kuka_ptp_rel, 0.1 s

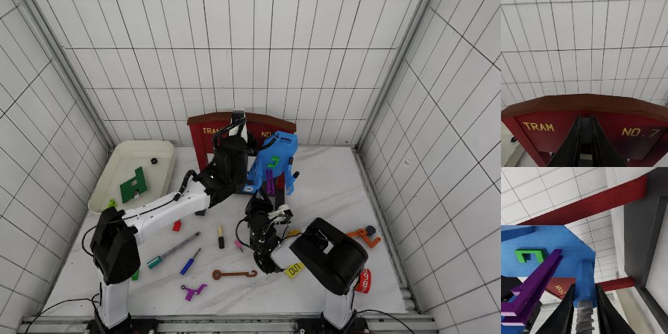R joints 45 105 35 71 45 107, 381 -89 157, 100 1 0, 0 30 -96, 26. L joints -48 114 101 14 -46 2, 477 -34 359, 100 -3 1, -3 -100 -2, 13. Camera -120 -62 880, 64 0 -76, 0 -100 0

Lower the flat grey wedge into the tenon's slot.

R: GRIP(0.0)
L: PTP_REL {A1 -0.06, A2 0.09, A3 1.34, A4 -1.30, A5 -0.08, A6 -0.04}
L: GRIP(0.0)
